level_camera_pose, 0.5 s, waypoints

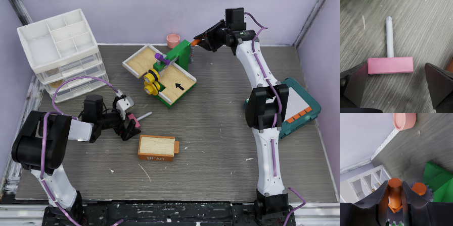R 116 809 780, -45 60 66, 43 80 -42, 18. L -135 958 498, 77 47 43, 50 -4 -86, 82. Camera 980, 0 87 49, 100 0 0
R529702445455560566543580458018 L466740374577547543550496414082

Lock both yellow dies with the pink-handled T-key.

R529702445455560566543580458003 L468741378576545547552501414082
